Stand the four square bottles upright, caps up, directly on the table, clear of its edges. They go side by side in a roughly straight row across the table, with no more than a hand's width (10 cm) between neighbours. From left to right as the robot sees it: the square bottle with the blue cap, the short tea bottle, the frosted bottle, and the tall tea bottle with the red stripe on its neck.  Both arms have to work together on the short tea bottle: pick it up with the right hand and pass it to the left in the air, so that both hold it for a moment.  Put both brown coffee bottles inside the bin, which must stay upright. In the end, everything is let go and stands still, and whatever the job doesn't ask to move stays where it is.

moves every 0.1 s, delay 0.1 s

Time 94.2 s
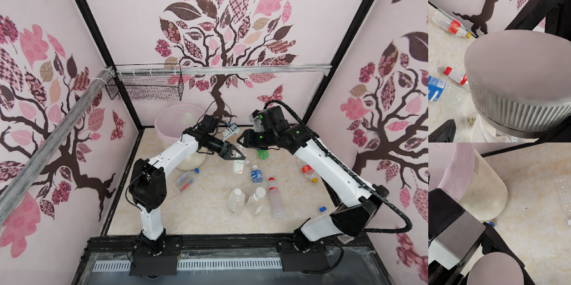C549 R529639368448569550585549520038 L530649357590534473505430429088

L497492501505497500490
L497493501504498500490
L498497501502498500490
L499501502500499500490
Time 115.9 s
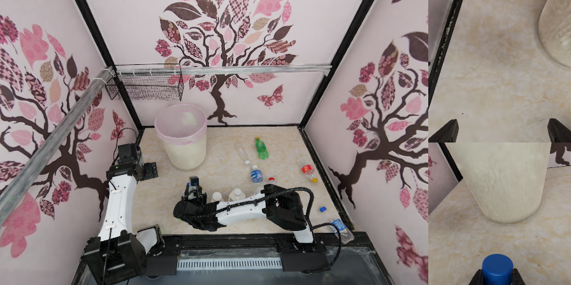C549 R472682339470530591595514527025 L420674354487586549597500526083

R515447477524502499500
R514453479520502502500
R514458482517502504500
R511470488511503508500
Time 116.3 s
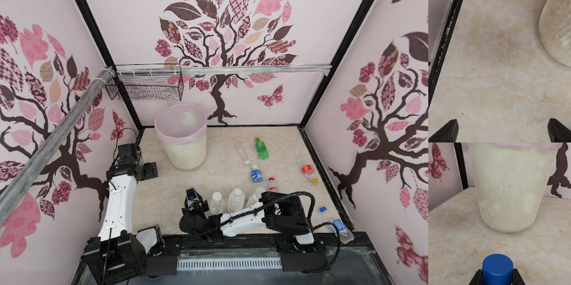C549 R474680333469516594595496532025 L420674354487586549597500526083

R509479493507504511500
R506485496504504512500
R506494497502503510500
R506496497501503509500
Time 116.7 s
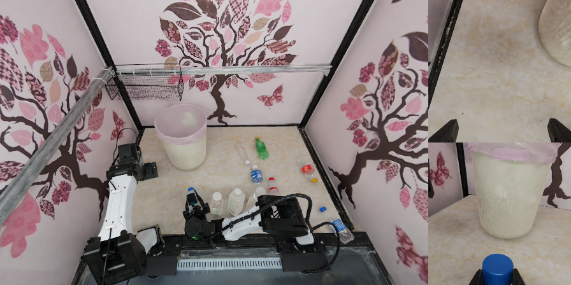C549 R474679331469509595595494532025 L420674354487586549597500526083

R506494496500502509500
R505493496500502509500
R505496496500502508500
R504499496500501507500
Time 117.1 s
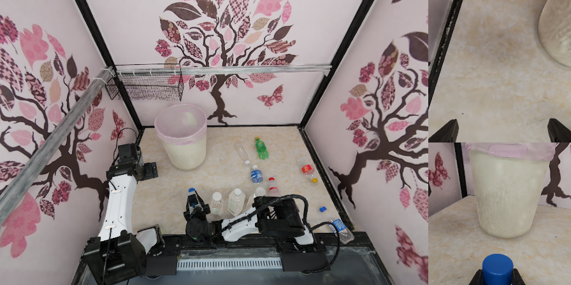C549 R475680331470508595595496531024 L420674354487586549597500526083

R504502496500501506500
R504504495500500504500
R503504495499500503500
R503504495
